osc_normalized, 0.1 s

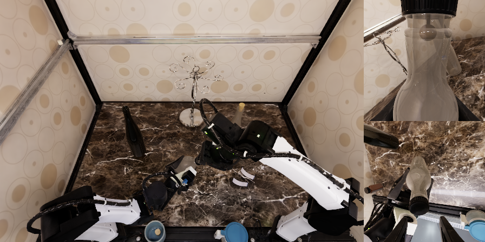R 189 -21 301, 24 38 -89, -8 -91 -41, 44. L 230 35 194, 82 -57 -3, -50 -69 -52, 64. Camera -127 54 899, 63 0 -77, 1 -100 0

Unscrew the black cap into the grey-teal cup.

[0.000, 0.000, 0.000, 0.001, -0.004, 0.003, 0.06, 0.000, 0.000, 0.000, 0.000, 0.000, 0.000, 0.52]
